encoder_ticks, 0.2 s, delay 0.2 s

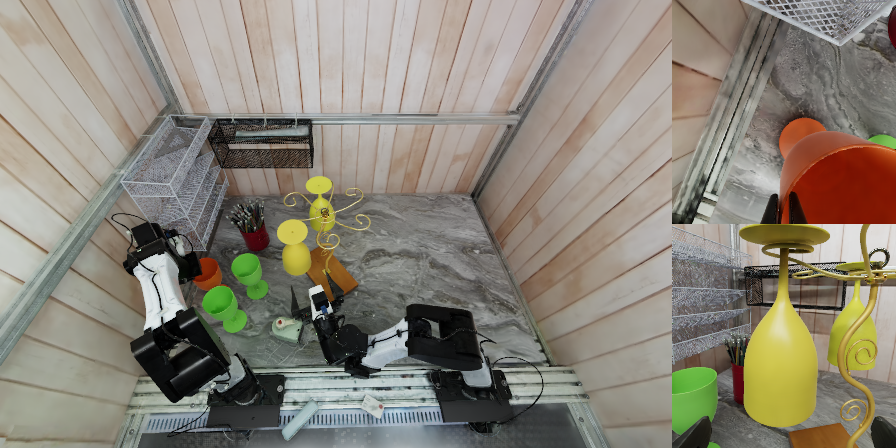R joints 82 119 54 85 57 -19, 210 128 223, 91 37 17, 37 -93 2, 91. L joints 36 81 69 -56 5 12, 272 483 176, 36 15 -92, 39 -92 0, 5. Camera -124 66 882, 63 -1 -78, -2 -100 0
2976,3397,2667,3018,2701,1829,91,2455,2969,2838,1414,2109,2180,5

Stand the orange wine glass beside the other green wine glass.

2976,3397,2667,3018,2701,1829,92,2455,2977,2801,1457,2101,2167,0
